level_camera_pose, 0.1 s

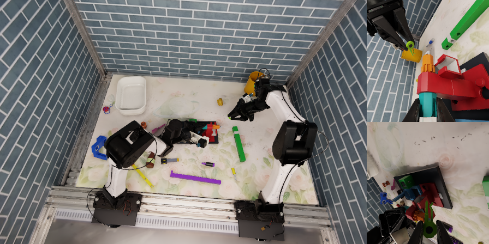R 254 780 496, -62 78 6, 72 60 -35, 18. L 114 815 450, 86 23 46, 1 88 -47, 22. Camera 911, 2 86 51, 100 -2 0
R563695374438578506572560465018 L528704363586523546501588453022

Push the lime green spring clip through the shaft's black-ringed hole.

R559688369429570505556562445013 L529704363586523546501589453011
